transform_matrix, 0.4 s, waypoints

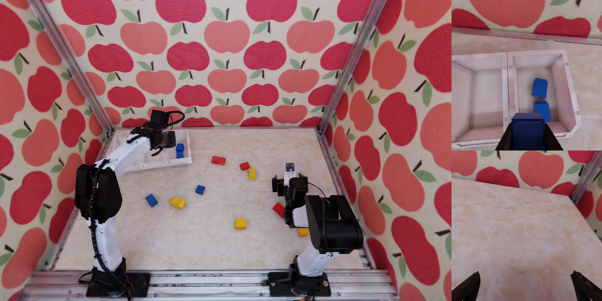R 387 -326 71, 93 -12 -36, -6 -98 18, 94. L 532 199 148, 64 4 -77, 8 -100 1, 31. Camera -132 -66 873, 64 1 -77, 0 -100 -1
right matrix: 0.375 -0.061 0.925 0.387 0.142 -0.982 -0.123 -0.326 0.916 0.177 -0.359 0.071; gripper: 0.094
left matrix: 0.765 0.078 0.639 0.532 0.065 -0.997 0.043 0.199 0.640 0.008 -0.768 0.148; gripper: 0.031

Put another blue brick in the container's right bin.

right matrix: 0.375 -0.062 0.925 0.387 0.141 -0.982 -0.123 -0.326 0.916 0.177 -0.359 0.070
left matrix: 0.763 0.140 0.631 0.579 0.103 -0.990 0.095 0.179 0.638 -0.008 -0.770 0.136; gripper: 0.015
